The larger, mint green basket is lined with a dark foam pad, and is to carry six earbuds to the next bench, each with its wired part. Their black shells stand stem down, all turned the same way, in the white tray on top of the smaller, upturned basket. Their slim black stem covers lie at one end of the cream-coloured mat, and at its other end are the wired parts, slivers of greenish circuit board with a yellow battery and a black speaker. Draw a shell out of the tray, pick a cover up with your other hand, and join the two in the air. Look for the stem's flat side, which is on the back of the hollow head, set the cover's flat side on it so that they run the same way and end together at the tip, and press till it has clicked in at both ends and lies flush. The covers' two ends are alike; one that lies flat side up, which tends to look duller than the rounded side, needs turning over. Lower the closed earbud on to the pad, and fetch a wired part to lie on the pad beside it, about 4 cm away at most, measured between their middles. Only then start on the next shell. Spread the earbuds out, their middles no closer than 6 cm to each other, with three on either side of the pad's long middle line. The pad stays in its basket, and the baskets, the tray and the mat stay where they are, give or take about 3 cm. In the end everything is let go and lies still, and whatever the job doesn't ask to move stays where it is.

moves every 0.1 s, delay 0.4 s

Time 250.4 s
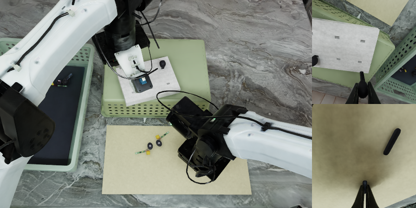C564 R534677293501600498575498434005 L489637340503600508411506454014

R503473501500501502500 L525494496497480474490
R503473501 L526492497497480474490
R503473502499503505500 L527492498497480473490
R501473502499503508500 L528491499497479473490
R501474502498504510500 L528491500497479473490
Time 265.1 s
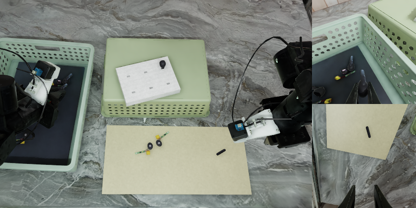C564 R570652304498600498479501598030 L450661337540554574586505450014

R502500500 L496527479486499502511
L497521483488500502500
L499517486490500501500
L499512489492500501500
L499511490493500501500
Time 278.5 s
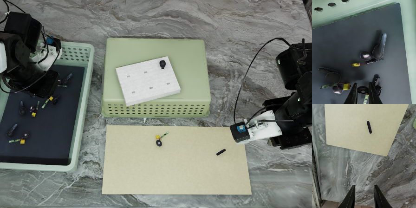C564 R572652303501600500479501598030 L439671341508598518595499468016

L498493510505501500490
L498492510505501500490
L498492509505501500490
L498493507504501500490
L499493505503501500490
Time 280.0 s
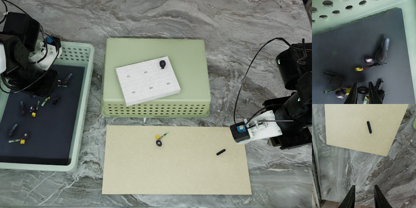C564 R572652303501600500479501598030 L439671343508597521594500467016

hold
hold
hold
L500501499500500500514
L500501499500499500509
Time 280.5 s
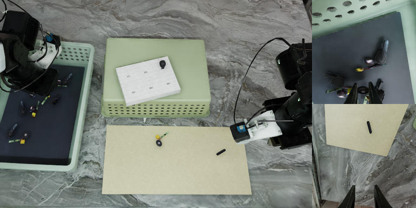C564 R572652303501600500479501598030 L439670344508597522594500467016

L500501499500500500506
hold
hold
hold
hold
R498503500500499500500 L503486497503503496500
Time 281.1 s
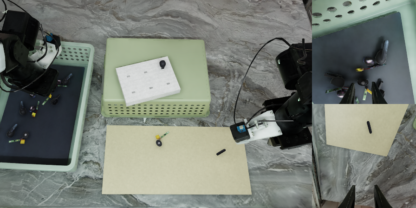C564 R572652303501600500479501598030 L439670344508597522594500467025

R495505500500498500500 L506472496507506492500
R495506500 L506469495508507491500
R492507500500496500500 L513471488508509490500
R491509501500495500500 L521478481506510489500
R489511501500495500500 L528480476506512488500
R489512502500495500500 L531476478509512487500
R488512502501494500500 L533474480510513487500
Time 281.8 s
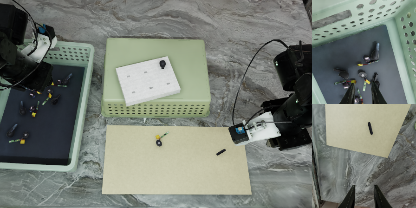C564 R572653303501600499478501598030 L439660344514594532593498464025

R488512503501494500500 L535473481511513487500
R488512503501494500500 L536474481511513487500
R488512503501495500500 L536475481511513486500
R488512503502495500500 L537475480511513486500
R488512503502495500500 L537475481511513486500
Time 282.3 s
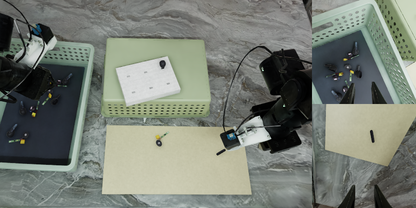C564 R567658302501600498470502595030 L448647335532585541587490452025

R487512503501495500500 L539479479511513486500
R487513503501495500500 L541482478511512485500
R488512503501495500500 L538486480510511486500
R489512502501496501500 L532490486512511484500
R488511503502496501500 L527492492514512483500
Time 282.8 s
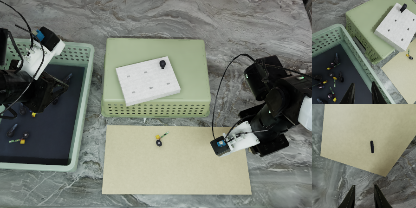C564 R563662303501600498463502593030 L459636326550572548578487438025

R487512503501495501500 L524495493516514481500
R486512502501495500500 L525492494518515480500
R487513502501495500500 L525488494520516479500
R488513502501495501500 L525484494522517479500
R491513502501496501500 L524481494523517478500
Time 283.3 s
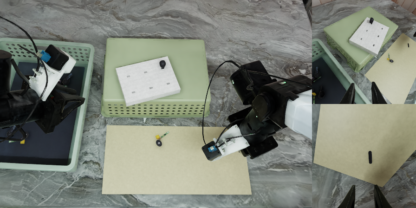C564 R558666303501600498457502590030 L469635318567557548567484427025

R493513503502496501500 L522481494522516479500
R494510502501497501500 L517483496518513484500
R496508502501497501500 L514482496517511486500
R496506503 L513481496516510487500
R497506501 L512487493515510487500
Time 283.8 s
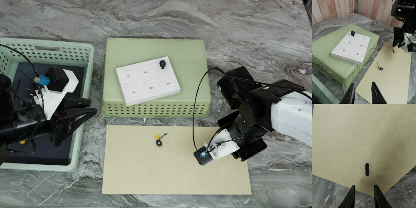C564 R555671303501600498452502588030 L475636314583534544551485415025

R498506500 L511490492513509489500
R498506500 L510489492513509489500
R498505500 L510487492514509489500
R498504500 L508489492511508491500
R498503500 L506490492509506494500
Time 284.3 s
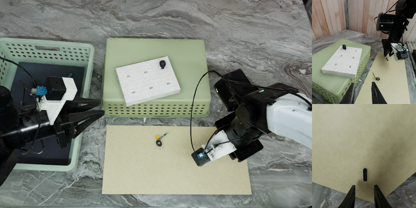C564 R554674303501600499452501588030 L479635313591514538540491409025

R498502500 L504489493507504496500
R498502500 L504494494504503498500
R498502499 L503499494502503499500
R498501499 L503501495
L503502496
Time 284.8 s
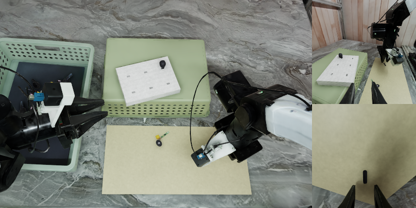C564 R554674303501600499452501588030 L481632312594503534534497406025

L502503497
L501503499
hold
hold
hold
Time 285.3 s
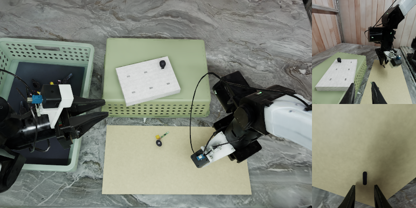C564 R554675303501600499450501587030 L482631311595500532532500405025

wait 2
R500503500
R499506501
R499506500500501499500
R499507501
R499507501
R501506502
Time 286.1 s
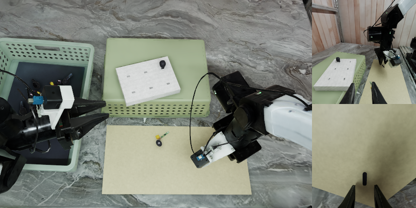C564 R554675303501600499450501586030 L482631311595500531531500405025

R501505501
R501505502
R501505502
R501505502
R501505502
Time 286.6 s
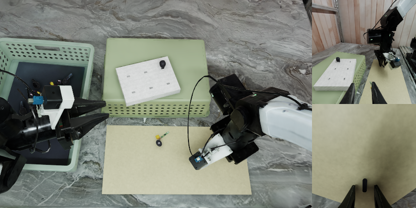C564 R553677303501600498449502586030 L482632311595500531531500405025

R501505502
R501505502501502500476
R501505502501502500476
R502505499500502499489
R502503499
R502503499
R502503499
R502503499
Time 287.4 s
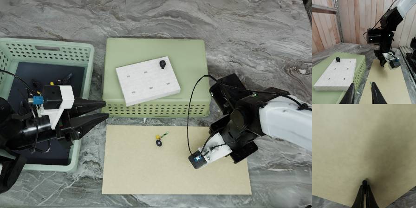C564 R553677304500600500449501586005 L482632311595500531531500405025

R502503499
R502503499
R502503499
R502503499
R502503499
R502503499
R502503499
R502501499
R502498499
R502496499
R502495499
R502495499
R502495499
R502495499500501499526
R502495499500501499526
R502495498500502499515
R502495499
R501496501
R501496502
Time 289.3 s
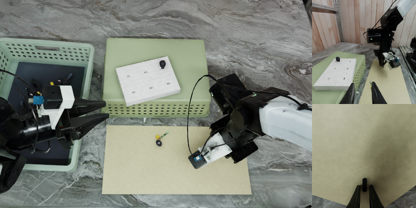C564 R553677303500600499449501586030 L482632311595501531531499405025

R500487503
R500479503
R499478504
R499482503
R500491500
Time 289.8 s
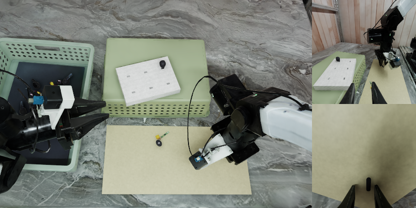C564 R554677302502600498450502587030 L482632311595501531531499405025

R501496499
R500501501
R499504503
R499507503
R499510503
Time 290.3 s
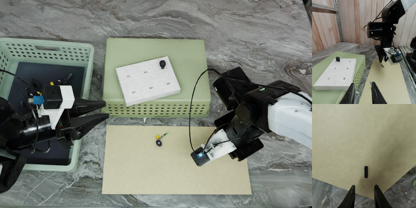C564 R554671303501600499451501587030 L482632311595501531531499405025

R499513503
R499515502
R500514502
R500512501
R500510501
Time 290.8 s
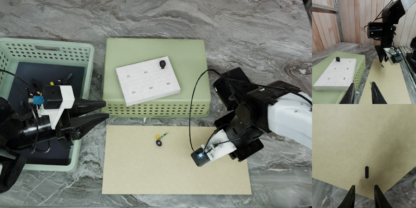C564 R554671303501600500451501587030 L482632311595501531531499405025

R500509501
R500508500
R500508500
R501507500
R500504500
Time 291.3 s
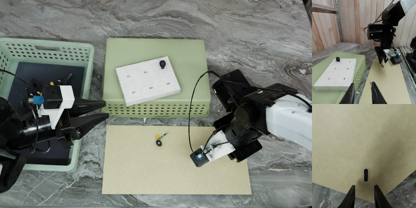C564 R553673303501600500451500587030 L482632311595501531531499405025

hold
hold
hold
hold
hold
